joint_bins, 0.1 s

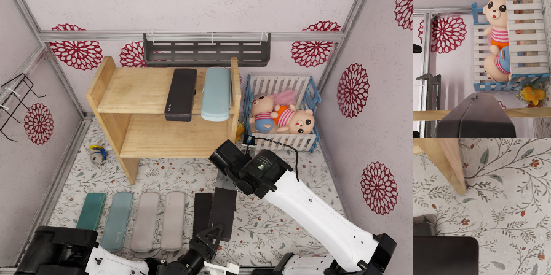R joints 46 75 83 -79 24 52, 228 -164 265, 52 -8 -85, -18 -98 -2, 91. L joints -94 99 34 61 -54 88, 104 -95 185, 76 -65 -2, 0 4 -100, 26. Camera -127 -64 883, 64 0 -77, 0 -100 0

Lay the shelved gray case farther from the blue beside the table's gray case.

128 128 128 128 128 129 255 130 129 131 126 130 128 0
